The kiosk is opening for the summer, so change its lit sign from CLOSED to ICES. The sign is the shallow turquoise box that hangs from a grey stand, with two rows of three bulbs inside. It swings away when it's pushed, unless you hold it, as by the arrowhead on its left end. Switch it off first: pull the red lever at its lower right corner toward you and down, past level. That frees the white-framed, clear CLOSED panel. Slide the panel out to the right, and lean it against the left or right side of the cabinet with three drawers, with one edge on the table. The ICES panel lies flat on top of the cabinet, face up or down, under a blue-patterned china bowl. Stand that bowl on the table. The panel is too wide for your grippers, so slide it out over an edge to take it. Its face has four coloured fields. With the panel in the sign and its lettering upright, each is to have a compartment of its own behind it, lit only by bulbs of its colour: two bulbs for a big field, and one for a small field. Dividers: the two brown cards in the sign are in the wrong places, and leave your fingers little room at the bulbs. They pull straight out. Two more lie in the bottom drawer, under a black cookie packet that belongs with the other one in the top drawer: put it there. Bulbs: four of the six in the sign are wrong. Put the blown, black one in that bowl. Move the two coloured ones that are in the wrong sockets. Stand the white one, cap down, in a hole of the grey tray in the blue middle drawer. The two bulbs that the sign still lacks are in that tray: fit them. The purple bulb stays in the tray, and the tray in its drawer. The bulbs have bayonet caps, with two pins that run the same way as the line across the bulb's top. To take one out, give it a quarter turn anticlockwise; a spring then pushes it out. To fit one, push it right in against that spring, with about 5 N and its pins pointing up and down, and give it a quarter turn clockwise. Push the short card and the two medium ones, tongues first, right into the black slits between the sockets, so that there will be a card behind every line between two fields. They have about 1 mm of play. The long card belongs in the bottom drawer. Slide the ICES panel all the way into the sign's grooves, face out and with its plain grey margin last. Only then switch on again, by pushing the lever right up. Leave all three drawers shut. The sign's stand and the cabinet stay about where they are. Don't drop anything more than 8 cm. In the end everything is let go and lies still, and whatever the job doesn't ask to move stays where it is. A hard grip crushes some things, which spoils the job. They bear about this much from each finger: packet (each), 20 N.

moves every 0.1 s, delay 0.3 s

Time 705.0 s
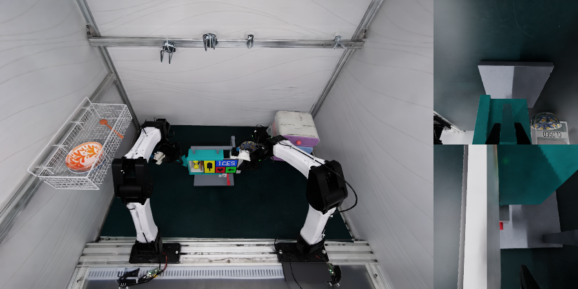C551 R533689365439579502501498600026 L465687372541591498501502600010

R513491502507501504500
R512491503507501505500
R511490501507501507500
R508490502506501506500
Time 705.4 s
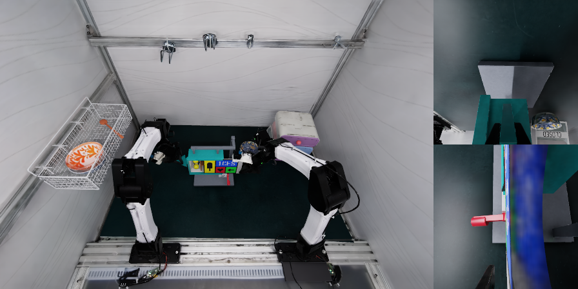C551 R535691363438579501501499600026 L465687372541591498501502600010

R504489502505500509500
R502488502505500511500
R502488502504500515500
R502487502504501517500
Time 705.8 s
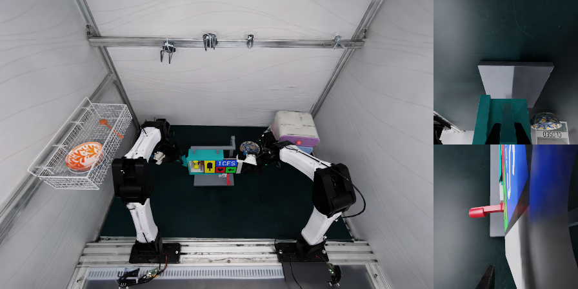C551 R539691363435576505502496600026 L465687372541591498501502600010

R500485503505501519500
R498483503506500520500
R497480504507500522500
R496477505507500523500
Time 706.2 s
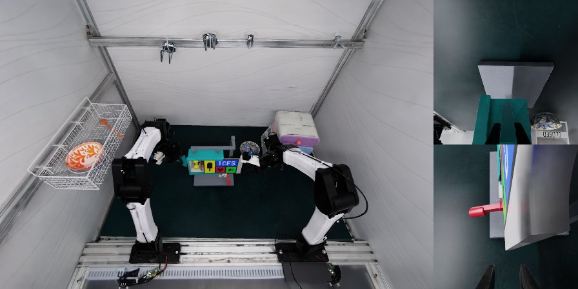C551 R541693363428569505505497600026 L465687372541591498501502600010

R495476505506500518500
R494475505506499513500
R494476505506499509500
R496479503505499507500
